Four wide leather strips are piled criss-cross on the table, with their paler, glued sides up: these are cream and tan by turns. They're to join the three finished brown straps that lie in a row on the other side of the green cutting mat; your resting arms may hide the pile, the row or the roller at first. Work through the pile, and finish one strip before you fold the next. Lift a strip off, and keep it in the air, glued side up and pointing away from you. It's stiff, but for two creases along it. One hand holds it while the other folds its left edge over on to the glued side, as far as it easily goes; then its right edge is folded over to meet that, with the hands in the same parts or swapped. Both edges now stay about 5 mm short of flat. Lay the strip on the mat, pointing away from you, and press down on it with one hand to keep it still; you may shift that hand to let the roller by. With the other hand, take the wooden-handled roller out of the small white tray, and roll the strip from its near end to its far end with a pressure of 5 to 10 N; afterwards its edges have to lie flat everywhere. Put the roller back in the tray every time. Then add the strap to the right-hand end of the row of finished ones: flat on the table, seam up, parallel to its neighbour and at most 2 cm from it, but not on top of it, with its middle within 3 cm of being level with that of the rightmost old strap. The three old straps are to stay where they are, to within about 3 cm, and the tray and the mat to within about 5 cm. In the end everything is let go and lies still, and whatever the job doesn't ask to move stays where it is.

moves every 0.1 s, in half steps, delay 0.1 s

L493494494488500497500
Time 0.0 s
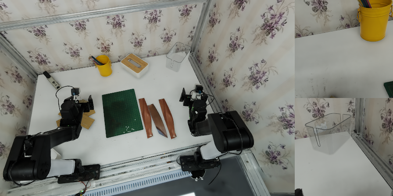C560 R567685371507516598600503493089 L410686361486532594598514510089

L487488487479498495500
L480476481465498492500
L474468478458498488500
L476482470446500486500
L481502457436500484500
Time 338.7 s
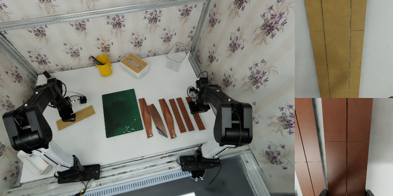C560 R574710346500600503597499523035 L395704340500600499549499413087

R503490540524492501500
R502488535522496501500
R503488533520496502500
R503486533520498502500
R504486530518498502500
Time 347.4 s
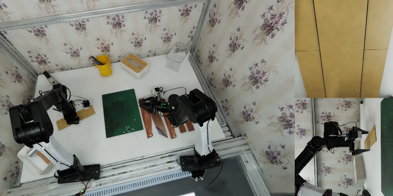C560 R492689350401501516501600498028 L394717342500600500549500413086

L501504496498498500493
L501504496498500500493
L501504496498500500493
L501504496498500500493
L501504496498500500493
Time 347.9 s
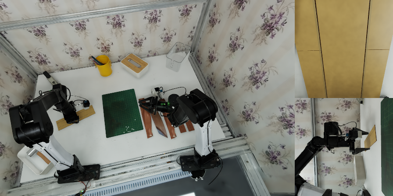C560 R492689350401501516501600498028 L394717342500600501549500413074

L501504496498500502493
L501504496498500502493
L501504496498500502493
L501504496498500502493
L501504496498500502495
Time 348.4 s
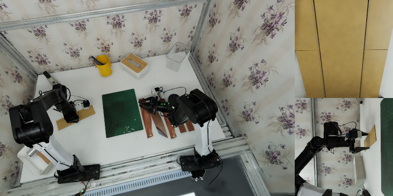C560 R492689350401502516501600498028 L394717342501600501549500413066

L501502496498500502495
L501504496498500502506
L501502496
L499504496
L499504496
L499504496
L501502496
L501504496
L499504496
L499488496
L499472496
L511448498498492500500
L518422500498486500500
L537390510502472502500
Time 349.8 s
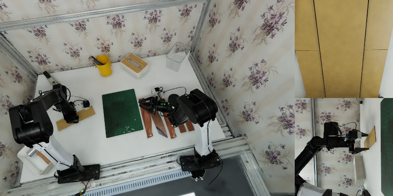C560 R492689350401502516501600498028 L395716340502600496551496414066

L555364521507462504500
L577360523507454504500
L587372515505446503500
L602404511502440502500
L615428507500436500500
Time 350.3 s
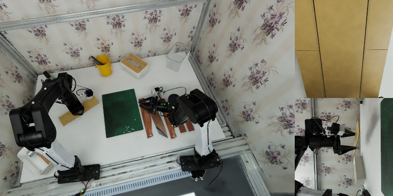C560 R492689350401502516501600498028 L410697346500600499569499428066

L624444512502434500500
L627452518504432501500
L630462525504432501500
L631470527504430501500
L631474527504430501500
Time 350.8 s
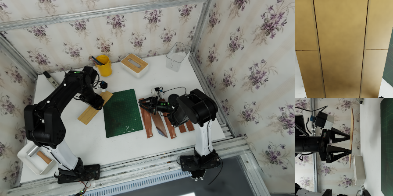C560 R492689350401502516501600498028 L437692349499600499589500453066

L632470525504430501500
L629468527504430499500
L628468525504432499500
L613470519502436500500
L601472515502442500500
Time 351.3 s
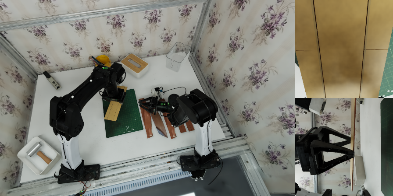C560 R492689350401502516501600498028 L465691355500600500599500487066

L574474508502452502500
L552474504502460502500
L527476500500472502500
L509476498502482502500
L501478496502490500500
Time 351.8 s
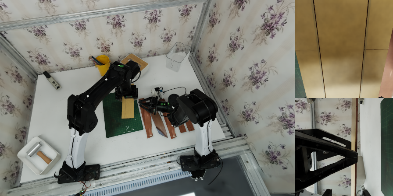C560 R492689350401502516501600498028 L476691357500600499600500508066

L500478498504494501500
L500478500
L500478500
L502478500
L502478502
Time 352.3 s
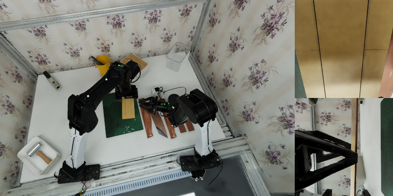C560 R492689350401502516501600498028 L476690356499600498599501511066

L503482505
L500486502
L498490502
L498492502
L498492502
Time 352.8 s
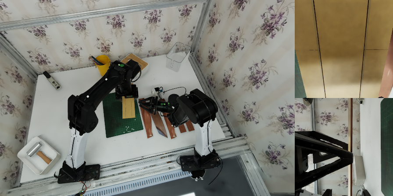C560 R492689350401502516501600498028 L476689356499600499599501510066

L500492500
L500492500
L500496500
hold
hold
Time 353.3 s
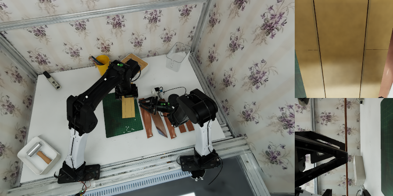C560 R492689350401502516501600498028 L476688356499600501599501510066

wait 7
R486502497
R472502496
R448502493
R435506496
R440514501496506499500
R451526507493508496500
